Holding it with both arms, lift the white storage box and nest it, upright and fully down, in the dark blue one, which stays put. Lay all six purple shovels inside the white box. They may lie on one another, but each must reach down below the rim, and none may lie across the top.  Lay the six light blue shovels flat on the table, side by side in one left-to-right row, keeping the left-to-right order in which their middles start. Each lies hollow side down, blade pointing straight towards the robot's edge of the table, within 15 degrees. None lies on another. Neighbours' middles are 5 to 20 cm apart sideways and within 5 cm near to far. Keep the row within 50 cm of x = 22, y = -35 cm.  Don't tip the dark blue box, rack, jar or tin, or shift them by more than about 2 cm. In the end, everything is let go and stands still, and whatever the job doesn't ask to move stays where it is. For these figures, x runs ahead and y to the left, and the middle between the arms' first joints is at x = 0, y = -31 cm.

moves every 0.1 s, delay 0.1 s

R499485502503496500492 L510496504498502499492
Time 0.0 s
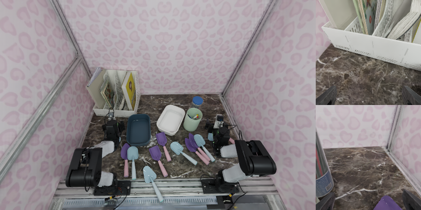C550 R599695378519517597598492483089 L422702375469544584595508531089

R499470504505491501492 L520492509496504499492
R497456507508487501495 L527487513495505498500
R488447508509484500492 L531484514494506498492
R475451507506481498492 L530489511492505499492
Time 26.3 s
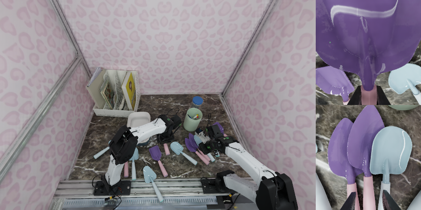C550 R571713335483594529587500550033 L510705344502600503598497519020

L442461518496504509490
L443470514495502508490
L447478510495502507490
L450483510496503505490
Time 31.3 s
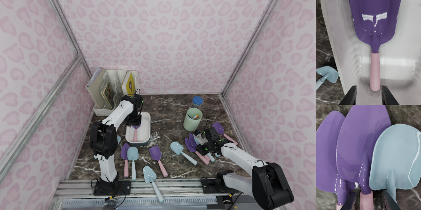C550 R571723337483594530586499551033 L458697361491600499600509501035

R501514493498499500492 L500487460499496493500
R501511493498499500492 L501489461499495493500
R500508494499499500471 L501491462500495493500
R501506493499499500475 L502493462500495493500
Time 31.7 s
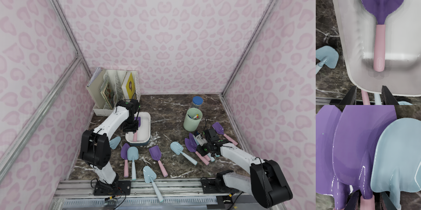C550 R571725337483594530586499551018 L456695348494600496600506504035

R501505492498499500483 L502495463501495493500
R501504492498499500483 L503496465501495494500
R496501488498499500483 L503499466501495494500
R491499485 L502501468502495495500
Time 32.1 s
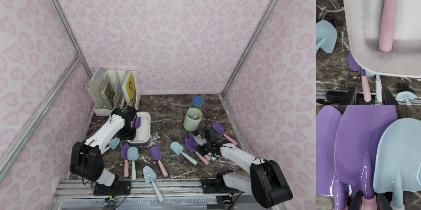C550 R571725337482593531586499551018 L454696335496600495600504507035

R486497483 L502504469502495495500
R485497482 L501505470503494495500
R490493483497503499490 L502508473503494496500
R494488486497504498490 L502510474503495496500
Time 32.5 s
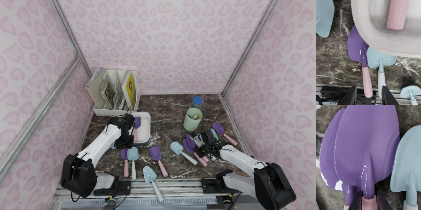C550 R564723333480593530584501555018 L452700324497600495599503510035

R488481496496506498490 L503510479503495496500
R478474506495507499490 L503509482503495496500
R472472513494509500490 L503508486503495496500
R472476514494510499490 L504509486503496496500
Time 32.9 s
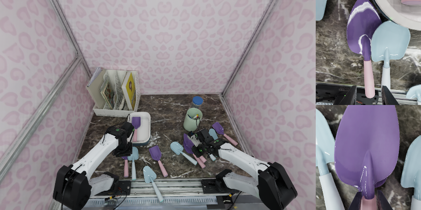C550 R557716335480594527585503553018 L451705316497600496599503513035

R473479512494510499490 L503510486503496496500
R473480511494510498490 L503510486503496497500
R472481513495510499490 L503510487503496497500
R471481514496510499490 L503511487503496497500
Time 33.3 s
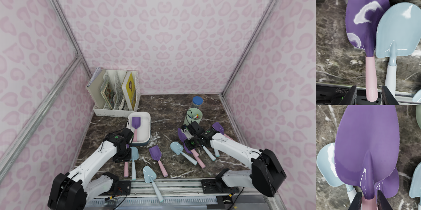C550 R545709340480595524588507547018 L450710310498600497599503514035

R472483513496510499490 L502512487503495497500
R470484513497509498490 L503506492503496497500
R469485513497509499490 L504500498502496497500
R469486513498509499490 L505496503502497497500
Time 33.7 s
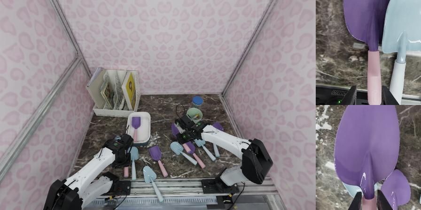C550 R533703345480595522591509541018 L450713306498600499599502516035

R469488513498510499490 L504496503502498498500
R468488513499510499490 L504496502501498498500
R467489513499509499490 L504496502501498498500
R467490513500509500490 L504496502
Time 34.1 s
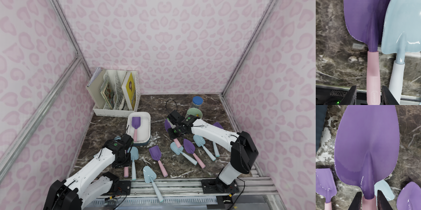C550 R520699350479595523593512535018 L450713307499600499598502517035

R467490513500510500490 L504496502
R467491512501510500490 L504496502
R465492511501510501490 L503497502
R465493511502510501490 L502498501
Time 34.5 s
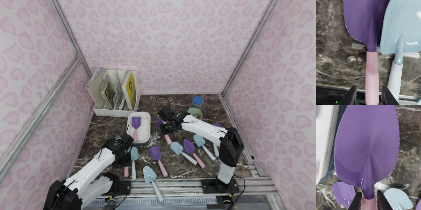C550 R506696355477594525594516529018 L451713307500600500598500518035

R465493511502510502490
R464494511502510502490
R464494511502510503490
R464495511503510503490
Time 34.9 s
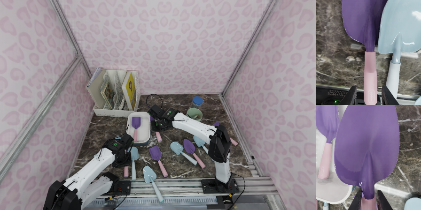C550 R492693358473592528595521522018 L451713307500600500598500518035

R464498510503511503490
R463500510504512503490
R462501510504512504490
R463507511504513504490
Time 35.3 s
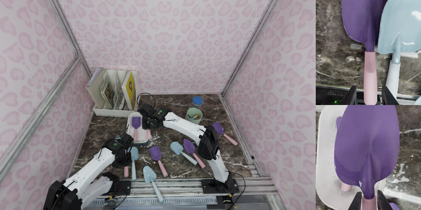C550 R478692361469589533595527515018 L451713307500600500598500518035

R464512512504513503490
R467515512504514503490
R481525508503511498490
R495532504501508494490
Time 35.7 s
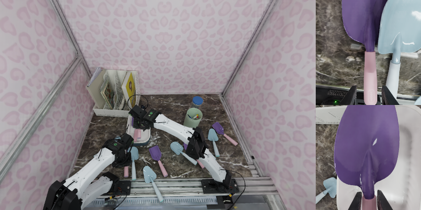C550 R465696364467586539594533507018 L451713307500600500598500518035

R504536503501506491490
R505534504501504492490
R503530503502503492490
R502527503502503493490
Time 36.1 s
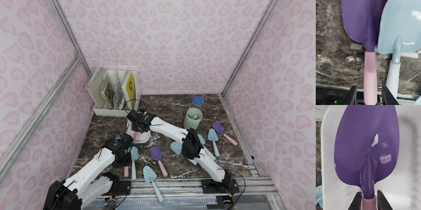C550 R466705365474589538596527504018 L451713307500600500598500518035

R502524502502503494490
R501519502502502495490
R500513502503502496490
R500512503503502496490
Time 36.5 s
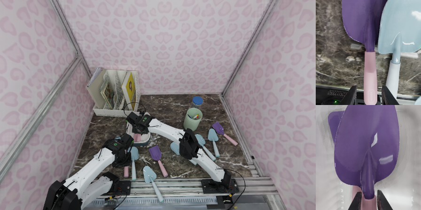C550 R466711364478590537597523503018 L451713307500600500598500518035

R500513502503502496490
R500513502503502496490
R501512502503502496490
R500511502503501497490
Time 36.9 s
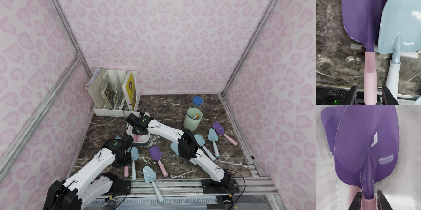C550 R466714365480590538598521502018 L451713307500600500598500518035

R500508502503501497490
R500506502503501497490
R501507501502501497490
R501506501502502497490
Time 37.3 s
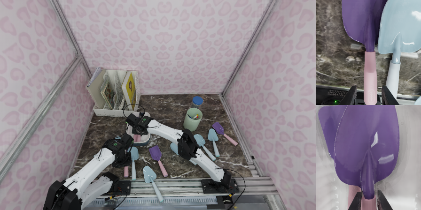C550 R466714365480590538598521502018 L451713307500600500598500518035

R501505501502502497490
R501504501502501498490
R502503500
R503501500
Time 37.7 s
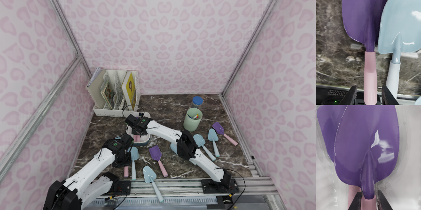C550 R466715365481590540598520502018 L451713307500600500598500518035

R503502500
R503502500
R502501499
hold
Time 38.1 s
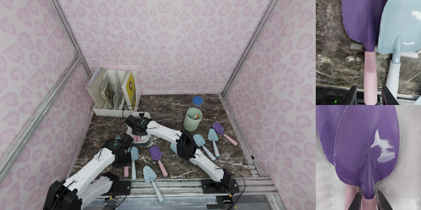C550 R466717365483590540598518502018 L451713307500600500598500518035

R499497500
R499497500
R500496500
R500496500
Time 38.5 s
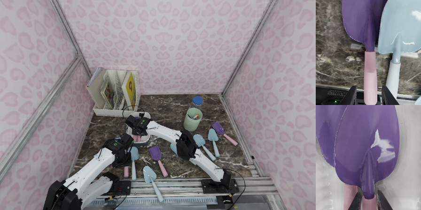C550 R466717365483590540598518502018 L451713307500600500598500518035

R500496500
R500496499
R500496499
R500496499
R500496499
R500496499
R500496499
R500496499
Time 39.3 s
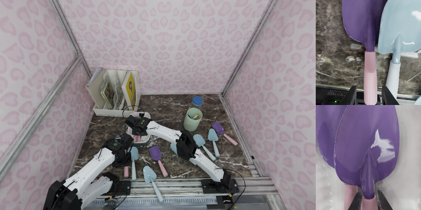C550 R466717365482590540598518502018 L451713307500600500598500518035

R500497500
R500497500
R500498501
R500498501
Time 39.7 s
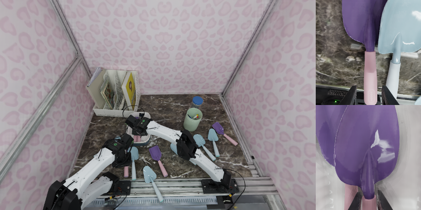C550 R466716365482590539598519502018 L451713307500600500598500518035

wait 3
R500498501500500500518 L501511502
R499497500500500500518 L503522504
R500494499500500500516 L503529503
R499490498 L502530502
R499475499502500504500 L503523504
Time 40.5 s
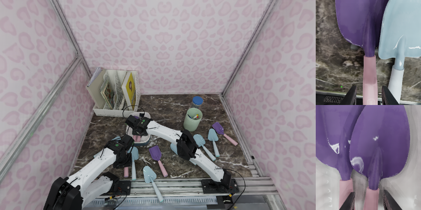C550 R467716364483591539598517502035 L451719307499600498598501518035

R498461500502500507500 L503517505503499499500
R497454500503500509500 L503514504
R497453501502500509500 L501513502
R498458502501499508500 L500512500
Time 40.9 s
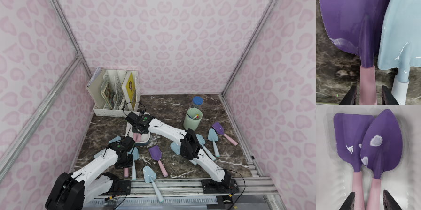C550 R467702364476588542597526503035 L452722308500600500598500518035

R498466502500499507500 L499511499
R508474500499496503500 L499509498
R520477498499493499500 L498508498
R530482496499490496500 L498507498500499500465
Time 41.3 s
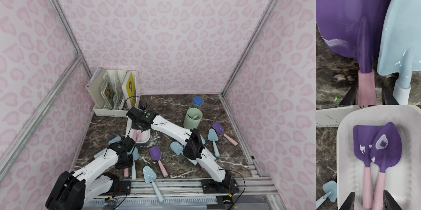C550 R468692363470587540595530505035 L452724308501600501598499518035

R534487495499488494500 L498506497499499500465
R534494494499487493500 L498505497499499501480
R533500493498486493500 L498504496499500501480
R534504492498486493500 L490502496499499501480
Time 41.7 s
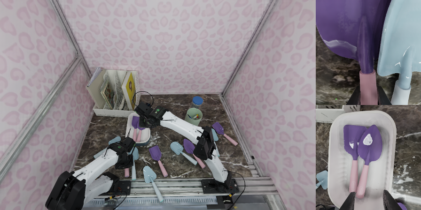C550 R482686361473589536596524513035 L452724308501600501598499518022

R535504492498486493500 L482499496
R535504493499487494500 L478493496
R535503493499487495500 L479487495
R522504496500490497500 L487489495498504501490
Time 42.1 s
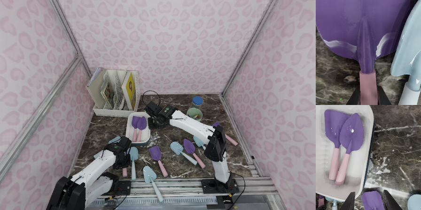C550 R496686358476592530596517523035 L447723308501600501598499522022

R517505496500490498500 L487479504500499502490
R516507496500491498500 L485469512502494503490
R521510494499491497500 L481462519504489505490
R523508495499491498500 L484460522505489504490
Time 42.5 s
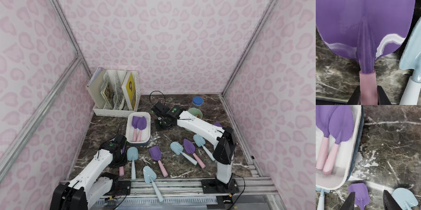C550 R504687355477594527594514529035 L443715311499600503596500527022

R524506496500491499500 L487461521505489504490
R524507494500491499500 L490462522506488502490
R513506497500493499500 L493473515504491502490
R512507497500493499500 L500477518504493500490
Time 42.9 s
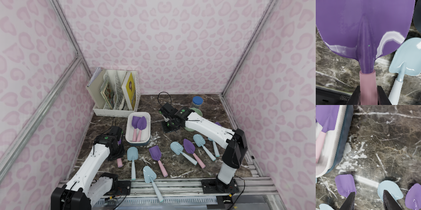C550 R514687353478594525593513534035 L440704319497599511593499537022

R515509496500493499500 L508478522503496499490
R523512492499492498500 L513473531505497497490
R516508496500494499500 L511478525505498497490
R514507496501493500500 L517483525504501496490
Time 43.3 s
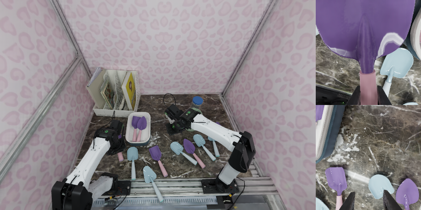C550 R522688350479595523592511538035 L442698326498599513592497539022

R515510495501493500500 L524486526503504495490
R522513492500493499500 L532485533503507493490
R515509496500494499500 L525487527504504494490
R513508496501493500500 L527489527504505493490
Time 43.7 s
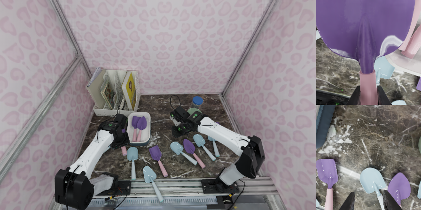C550 R529690347479595523590510542035 L449695333501599513594494534022

R514511494501493500500 L531491528503507493490
R522515490500493499500 L538491534503509492490
R515511495500494499500 L530493528503507493490
R513510495501494500500 L529494529504508493490
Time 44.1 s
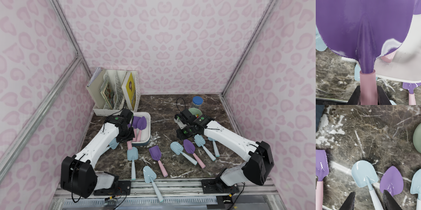C550 R537691344478595523588509546035 L457694340507599513596490527022

R514513494501493500500 L530494531504509493490
R521517490500493499500 L536494538504511493490
R514512494500494500500 L530495530504509494490
R512512495501494500500 L529501528504510494490
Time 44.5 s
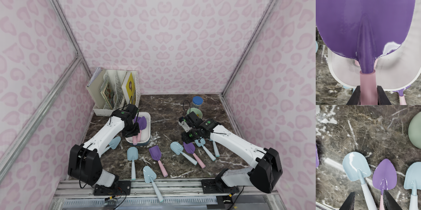C550 R544694340478595523587508549035 L465695349511599513597487520022

R514514493501494500500 L530506528504512494490
R520518489501494499500 L535511533504514494490
R524520486501494499500 L529516527504511495490
R526522486502493499500 L519517519504507495490
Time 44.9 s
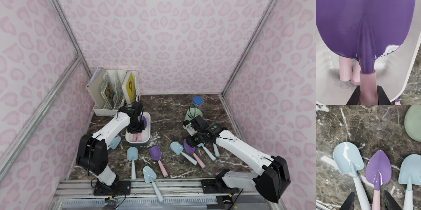C550 R551698336478595524585506552035 L472700355515598511598484510022

R519519489501493499500 L511511512504504496490
R518520490502493499500 L507519507503503497490
R516520491502493499500 L506526506502502497490
R518522489501494499500 L506529505501502498490
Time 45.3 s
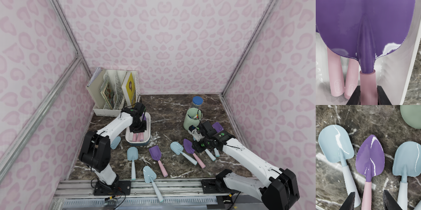C550 R560703331479594526584504555035 L473705357516598513598483507022

R510515494501495499500 L507520507502502497490
R505512496501495500500 L507512507502502497490
R504512497501496500500 L506508506503502497490
R506514496500497500500 L506508506502502497490
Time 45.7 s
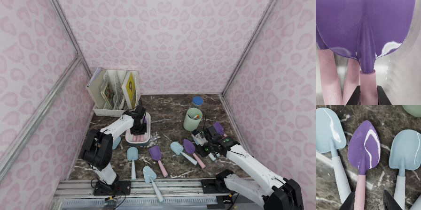C550 R565707328480594528583501556035 L474710357516598513598482507022

R505513496499497500500 L505509504
R503511497499497500500 L505507504
R502510498499497500500 L505507504
R502510498500497500500 L504507503
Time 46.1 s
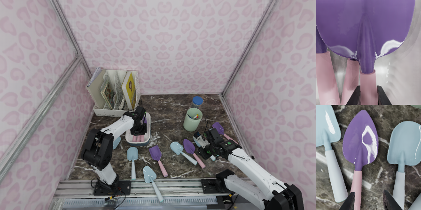C550 R567709327480594528582500557035 L474712358517598514598482506022

R502510498 L504508503
R502510497 L504508502
R500507499 L504506503
R498506500498497500500 L504504503
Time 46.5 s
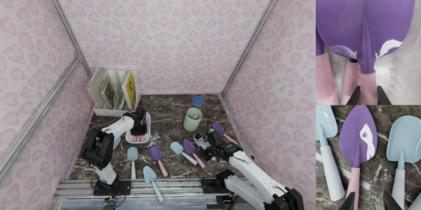C550 R569711326481594529582499557035 L474713358517598514598482506022

R497505501498497501500 L504503503
R497505501498498501500 L504503502
R497505501 L504503502
R496505501 L503503502
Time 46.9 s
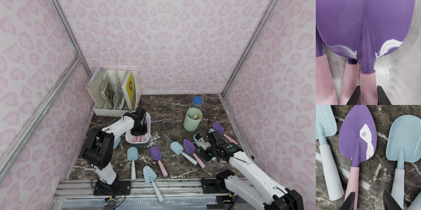C550 R569711326480594529582499558035 L474714358518597514598481506022

R497505501 L502502501
R498504500
R499502500
hold
